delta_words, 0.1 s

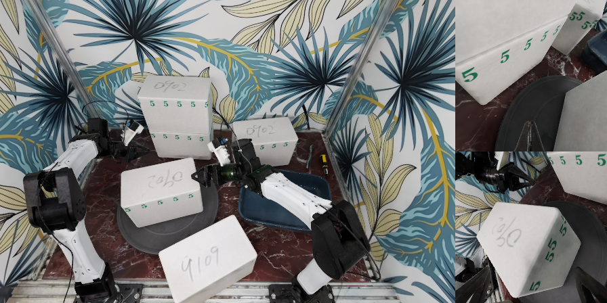R -71 662 441, -85 46 26, 51 59 62, 94. L -305 711 579, 73 55 40, 62 -27 -74, 0. Camera 877, 1 78 63, 100 -2 0

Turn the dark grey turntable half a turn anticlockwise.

R right 3 down 4 near 2 tipnear 1 L right 18 down 41 near 4 tipnear 4 cw 4 tipleft 3
